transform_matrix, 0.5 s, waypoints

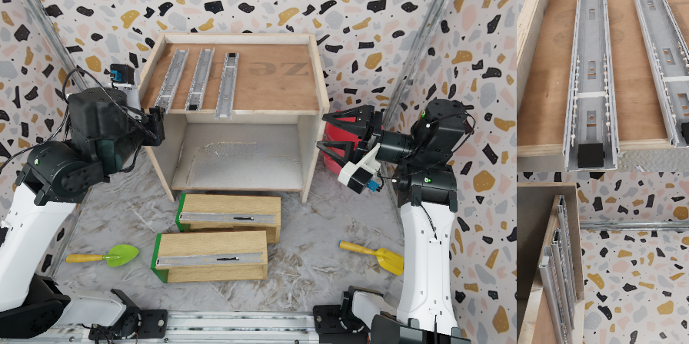R 235 -187 493, 34 94 0, 0 0 100, 66. L 316 176 485, 95 -5 -30, -6 -100 -3, 53. Camera -160 -49 878, 62 -1 -79, -2 -100 0
right matrix: -0.941 0.005 0.339 0.235 0.339 -0.002 0.941 -0.187 0.005 1.000 0.000 0.493; gripper: 0.066
left matrix: 0.297 -0.065 0.953 0.316 -0.051 -0.997 -0.052 0.176 0.954 -0.034 -0.299 0.485; gripper: 0.053

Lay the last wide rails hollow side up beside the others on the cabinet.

right matrix: -0.941 0.004 0.338 0.235 0.338 -0.001 0.941 -0.187 0.004 1.000 0.000 0.493
left matrix: 0.289 -0.036 0.957 0.307 -0.026 -0.999 -0.030 0.182 0.957 -0.016 -0.289 0.489; gripper: 0.054
